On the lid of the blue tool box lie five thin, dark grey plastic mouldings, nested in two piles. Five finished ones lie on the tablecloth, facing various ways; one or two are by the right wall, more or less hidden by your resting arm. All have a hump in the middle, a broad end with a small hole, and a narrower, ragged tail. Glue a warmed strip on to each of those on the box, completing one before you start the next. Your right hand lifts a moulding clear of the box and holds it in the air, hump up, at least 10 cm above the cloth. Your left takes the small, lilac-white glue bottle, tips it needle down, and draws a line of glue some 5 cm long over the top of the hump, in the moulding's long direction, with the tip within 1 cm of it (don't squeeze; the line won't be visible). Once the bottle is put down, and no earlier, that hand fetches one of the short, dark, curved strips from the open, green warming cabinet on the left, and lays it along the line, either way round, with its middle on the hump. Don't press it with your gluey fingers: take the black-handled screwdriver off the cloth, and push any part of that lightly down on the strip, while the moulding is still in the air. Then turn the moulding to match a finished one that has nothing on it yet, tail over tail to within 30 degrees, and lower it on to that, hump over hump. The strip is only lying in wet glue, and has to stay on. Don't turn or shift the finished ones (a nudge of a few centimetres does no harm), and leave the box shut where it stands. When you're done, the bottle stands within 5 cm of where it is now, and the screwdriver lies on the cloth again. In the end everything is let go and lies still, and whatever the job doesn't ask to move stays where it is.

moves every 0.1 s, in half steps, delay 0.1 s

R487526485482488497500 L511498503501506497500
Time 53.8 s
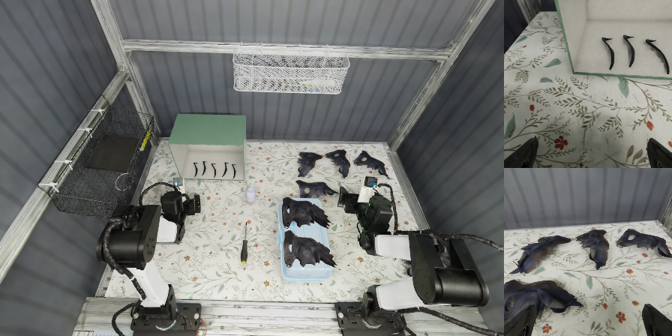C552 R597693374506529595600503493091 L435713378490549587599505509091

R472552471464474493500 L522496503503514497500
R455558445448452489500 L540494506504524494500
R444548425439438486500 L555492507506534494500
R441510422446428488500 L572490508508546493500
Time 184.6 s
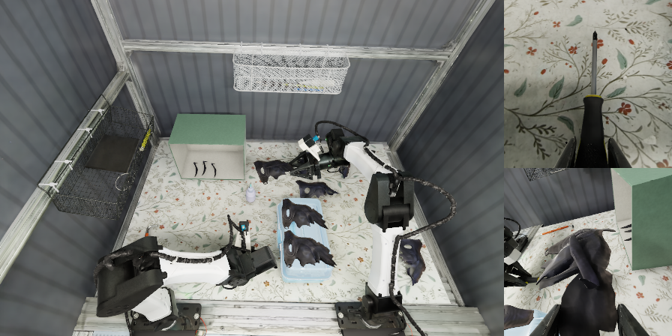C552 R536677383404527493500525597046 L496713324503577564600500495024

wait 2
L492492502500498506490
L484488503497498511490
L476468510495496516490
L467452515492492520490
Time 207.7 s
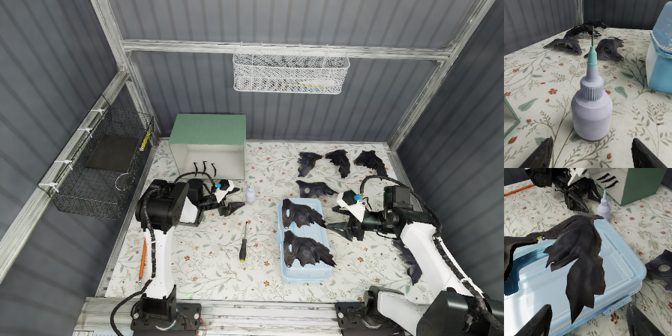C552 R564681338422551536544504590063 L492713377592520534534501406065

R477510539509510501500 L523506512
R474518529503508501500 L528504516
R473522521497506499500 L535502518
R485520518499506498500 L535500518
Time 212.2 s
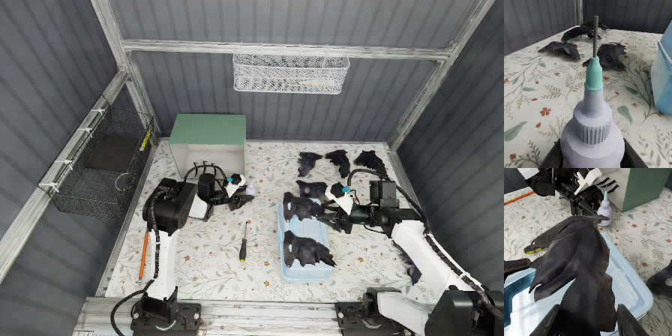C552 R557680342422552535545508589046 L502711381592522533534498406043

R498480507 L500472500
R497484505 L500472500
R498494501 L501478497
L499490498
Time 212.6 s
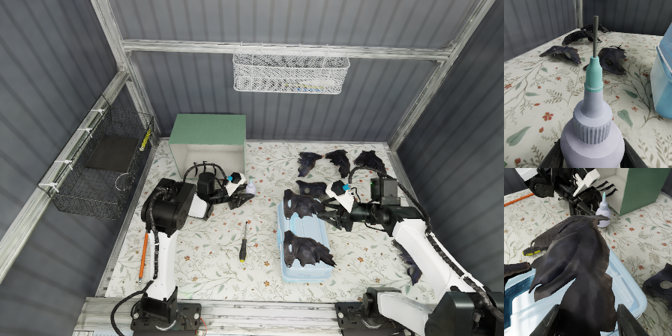C552 R557678343422551536545507589046 L502708381592521533534500406043

L499502496
L499508496
L501506496
L499504498
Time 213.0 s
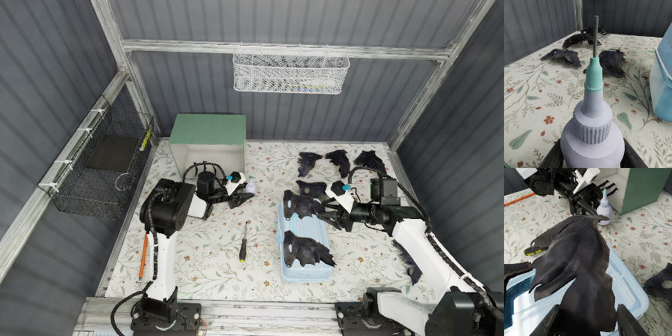C552 R557678343422551536545507589046 L502707381592520533534501406043

hold
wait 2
R499482496498500501490 L490498501493496498500
R499464492494500500490 L480494504486492496500
R503460510491516486490 L482494504487492498500
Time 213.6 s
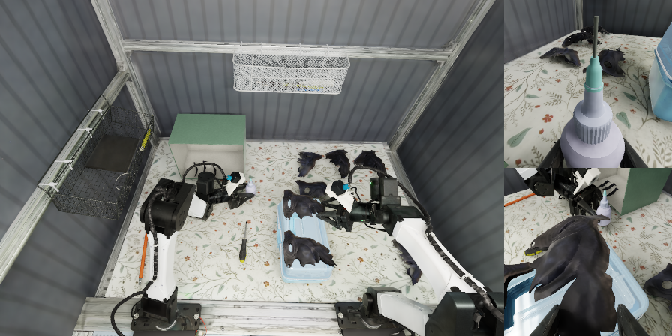C552 R557676343422551535545507589046 L502707380592521533534498406043

R506468525491532471490 L485490507493494498500
R489484544493550460490 L490490507
R475494560500566454490 L493496504
R439502558504566461490 L493496504
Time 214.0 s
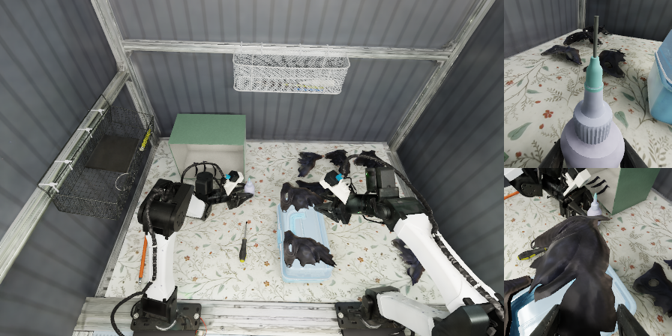C552 R552670345432561541553502585046 L501707380592521534536494407043

R415500557511566469490 L493498504
R408508547510556480490 L495496504
R411508537511546488490 L497496503
R438500537513540496490
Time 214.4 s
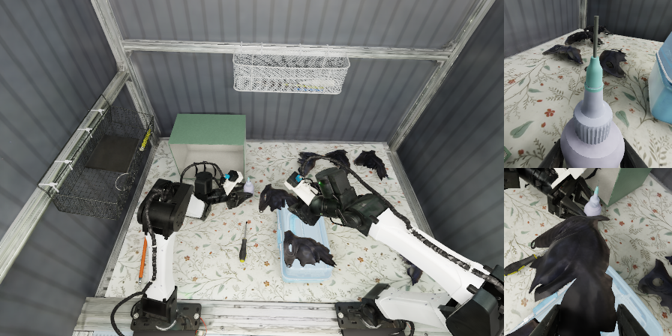C552 R533673345452573549564491576046 L500706381592521534536494407043

R455492536517534501490
R465488534520530502490
R465488534520528502490
R460488534520528504490
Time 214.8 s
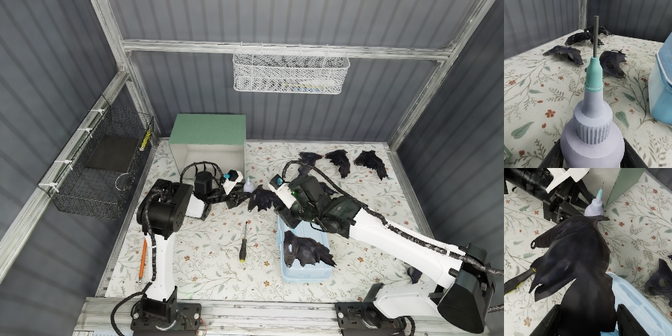C552 R525676346461574555571486569046 L500706381592521534536494407043

R460490534520528504490
R462490531522528503490 L470508499461488496500
R462490531523528505490 L442514498423476489500
R461488529525528507490 L411500499400460484500
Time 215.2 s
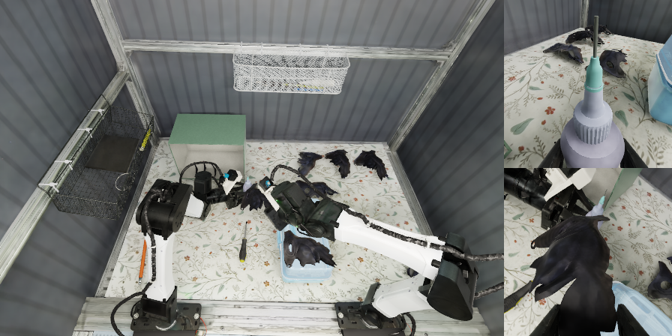C552 R518677346467572561576481563046 L498706381591523535539486409043

R463490529526528508490 L398490502392450478500
R463488529526528508490 L398478497396446477500
R463488529526528510490 L405474497400442476500
R463486529527530512490 L419474490408444475500
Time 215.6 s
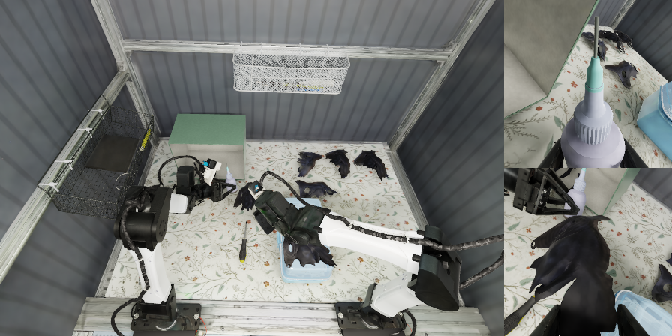C552 R511680346472568568580477556046 L481700383583532545555446437043

R464488526527530512490 L431476489414448475500
R466490526528530514490 L444474484420452473500
R468490525528530516490 L451470486424456474500
R470490524528530516490 L462458487430460472500
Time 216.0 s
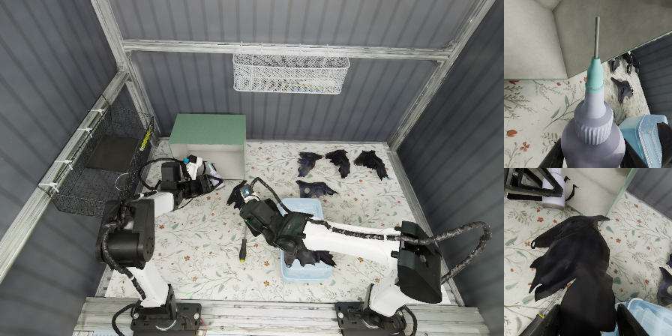C552 R505681347477561575584474547046 L470694381574542552559422479043

R468488525527530519490 L471448488434464473500
R469486522528532521490 L481446481434466471500
R471488520528532522490 L486448477431468470500
R472490517528532522490 L498448467424472466500
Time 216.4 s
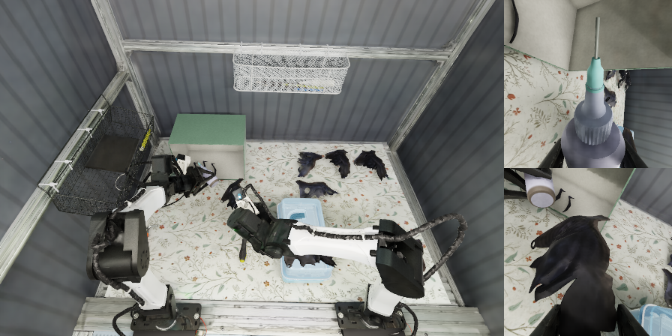C552 R499683347481554582589475537046 L465684379571548552548413514043

R474492517528532522490 L507446462419474463500
R476492516529532524490 L521444449411478459500
R478492516529532526490 L533442439406482457500
R480492515529532526490 L546440428399484453500
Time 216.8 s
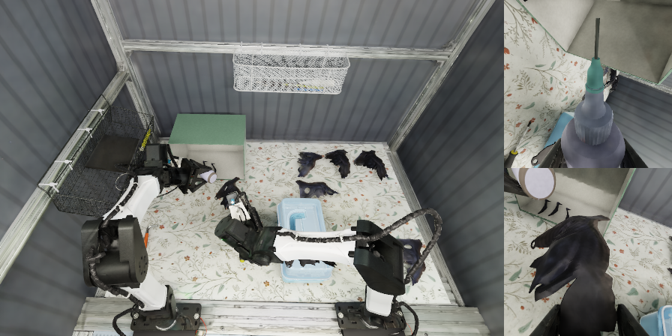C552 R493685347485545588594478527046 L465675376571554545530418549043

R479492513528532529490 L557438423394488452500
R480492511528532529490 L565444422388490454500
R482492510529532531490 L572452424387492457500
R482496508529532531490 L570468429387494463500
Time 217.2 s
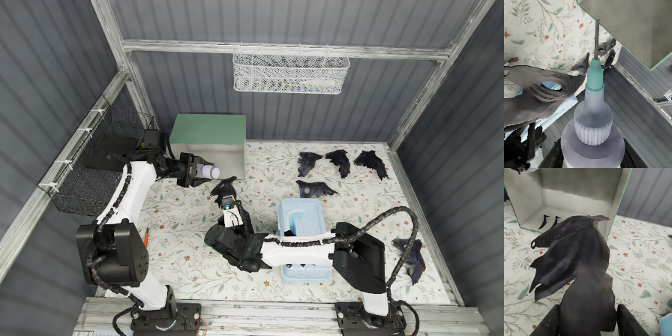C552 R487687347490536593598486516046 L470662368578555530511441580043

R483500506527530531490 L565476433389496469500
R484508503523526524490 L563478442397496474500
R485514500516520518490 L564480450405498478500
R495508504513516513490 L566488462419498484500
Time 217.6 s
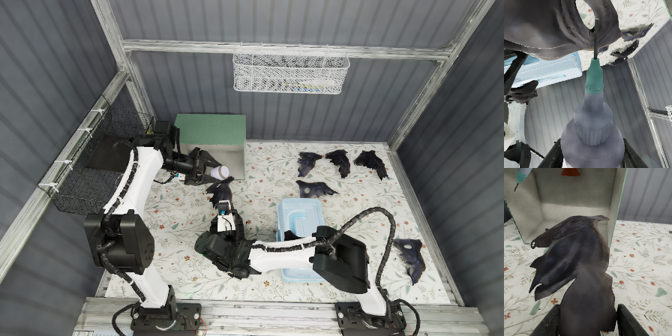C552 R482689347494527596600496508046 L479656361584554510503477597043

R506502504511514509490 L565494475431500487500
R513496506510514505490 L568504484452500488500
R513496506510512505490 L571510492469502489500
R513496506509512503490 L560516485476502491500
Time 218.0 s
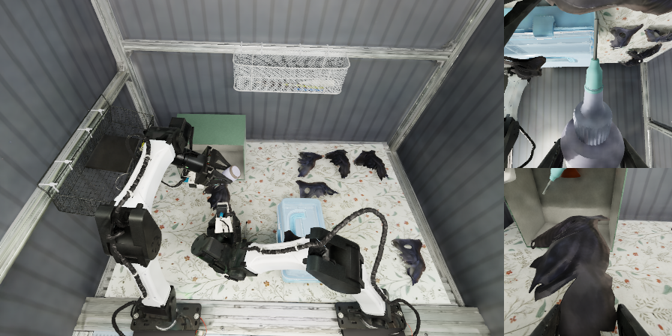C552 R480690347495526596600499506046 L488654359586552498503499600043

R513500506509512501490 L545518477477504493500
R512502505506510500490 L527510479479502492500
R509502503504506501490 L516498484483502493500
R505498503 L512494486487502492500
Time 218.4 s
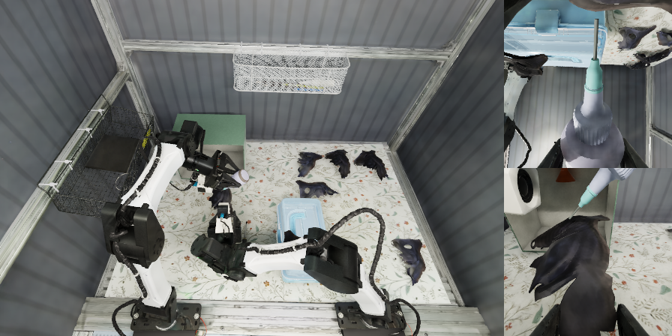C552 R481690347498523597600500502046 L493657357586551495504505600043

R503496501 L513494483487502494500
L513494483487502494500
L512494484487502494500
L510496484487504494500
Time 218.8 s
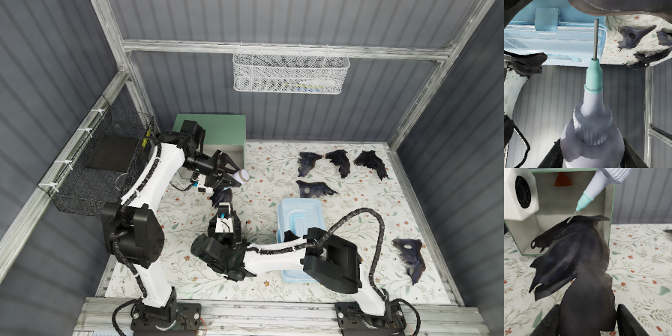C552 R481689347499521598600501501046 L494657357586551495503505600043

L506500487490502495500
R502504499 L504502492493502498500
L503504497
L502504499
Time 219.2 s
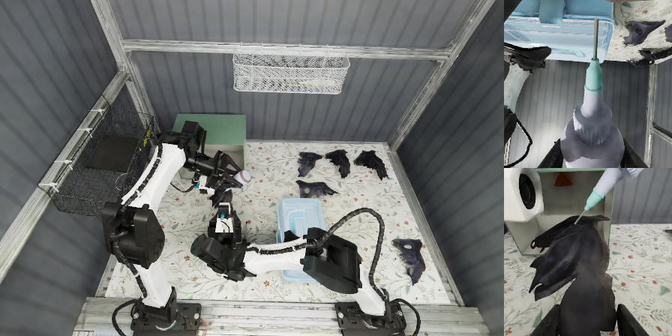C552 R481689347499521598600501501046 L495656356587548492504508600043

L501504502
L499504504
L499504504
L499504504
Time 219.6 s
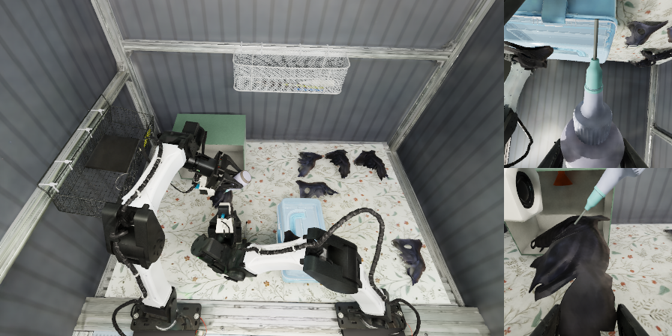C552 R482690347499522598600501501046 L495656355587548491505509599043

L499504504
L499504504
L499504504
L499504504
L499502504
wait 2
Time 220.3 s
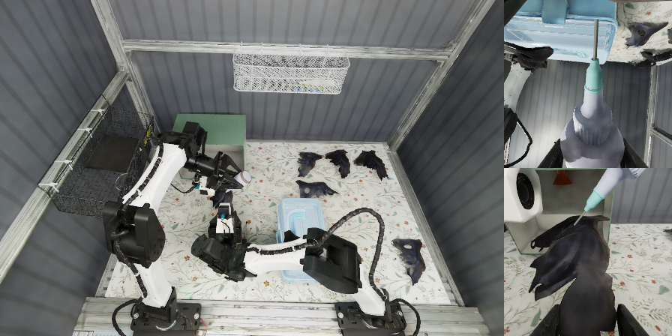C552 R482690347499522598600501501046 L495656356587548491505510599043

hold
hold
hold
hold
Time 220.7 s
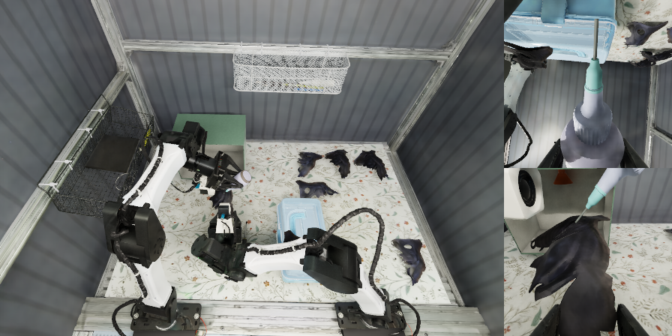C552 R482690347499522598600501501046 L495656356587548491505509599043

hold
L503508503504500499500
L506516506506498500500
L510528497
L511538488
L510530480501500502500
L507514481
